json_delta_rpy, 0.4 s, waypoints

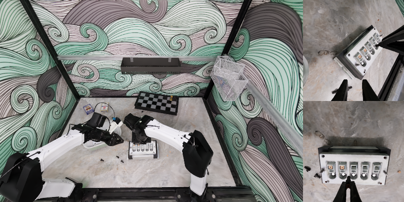R 252 -13 128, 22 8 -97, 5 -100 -7, 7. L 251 106 134, 15 -67 -73, -60 -65 48, 23. Camera -123 -65 854, 69 -1 -72, 0 -100 1

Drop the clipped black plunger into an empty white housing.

{"right": {"position": {"x": 4.4, "y": -6.8, "z": -14.0}, "rotation": {"roll": -3.5, "pitch": -1.1, "yaw": -0.7}, "grip": 0.00}, "left": {"position": {"x": -26.2, "y": 35.3, "z": -3.8}, "rotation": {"roll": 16.0, "pitch": 6.7, "yaw": 13.6}}}
